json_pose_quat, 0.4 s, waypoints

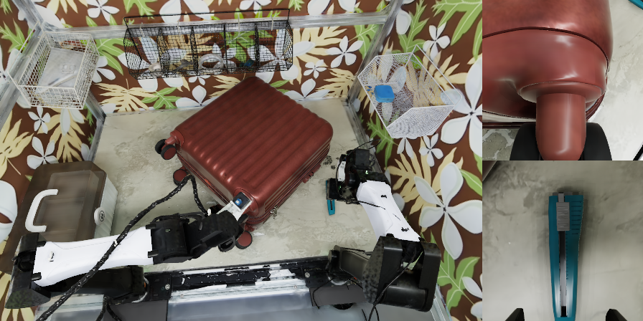R 237 -353 81, 31 -6 -95, -21 -98 0, 50. L 134 -4 195, 52 -49 -71, -76 -64 -11, 46. Camera -112 -14 888, 53 -3 -85, -7 -100 -2
{"right": {"position": [0.237, -0.353, 0.081], "rotation": [0.015, 0.982, -0.104, 0.158], "gripper": 0.050}, "left": {"position": [0.134, -0.004, 0.195], "rotation": [0.114, 0.829, -0.406, 0.367], "gripper": 0.046}}

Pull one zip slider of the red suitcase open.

{"right": {"position": [0.206, -0.325, 0.117], "rotation": [-0.012, 0.962, -0.121, 0.243], "gripper": 0.044}, "left": {"position": [0.123, 0.051, 0.200], "rotation": [0.164, 0.712, -0.582, 0.358], "gripper": 0.002}}
